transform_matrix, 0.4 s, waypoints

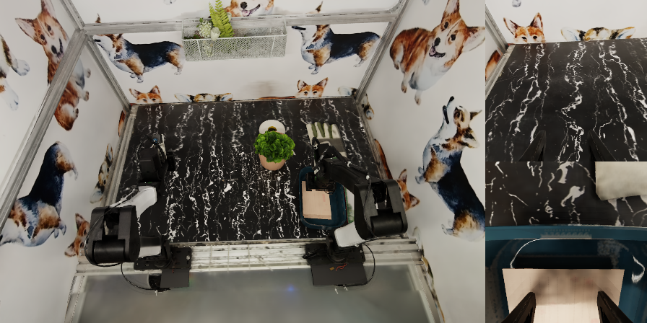R 252 -281 31, 17 -3 -98, -8 -100 1, 58. L 380 314 134, 90 4 -43, 2 -100 -6, 40. Camera -191 1 983, 52 1 -86, -3 -100 -3
right matrix: 0.982 -0.079 0.173 0.252 -0.076 -0.997 -0.027 -0.281 0.175 0.013 -0.985 0.031; gripper: 0.058
left matrix: 0.436 0.016 0.900 0.380 -0.048 -0.998 0.041 0.314 0.899 -0.061 -0.434 0.134; gripper: 0.040

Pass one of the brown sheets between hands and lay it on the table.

right matrix: 0.991 -0.077 0.110 0.235 -0.074 -0.997 -0.035 -0.283 0.113 0.026 -0.993 0.016; gripper: 0.045
left matrix: 0.435 0.016 0.900 0.380 -0.048 -0.998 0.040 0.314 0.899 -0.060 -0.434 0.135
